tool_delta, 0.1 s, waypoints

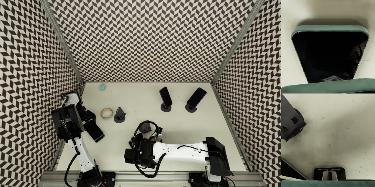R 75 752 259, 23 76 61, 93 0 -36, 71. L -334 844 412, 25 93 -26, 70 1 71, 72. Camera 905, 0 78 63, 100 0 0

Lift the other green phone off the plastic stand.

R543502484505488500485 L499500500500500500485
